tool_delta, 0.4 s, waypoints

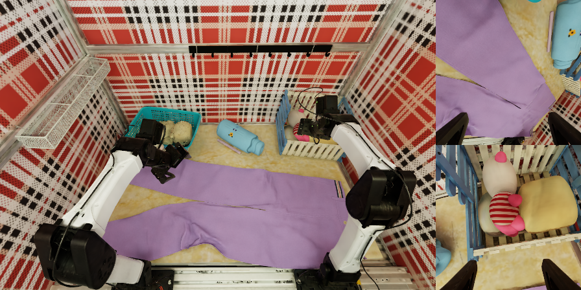R 400 595 573, 18 77 61, 96 -1 -27, 71. L -142 589 388, 40 85 33, 65 -52 55, 89. Camera 797, 0 77 64, 100 0 0

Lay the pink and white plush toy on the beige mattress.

R485511405500505502500 L500500500500500500501
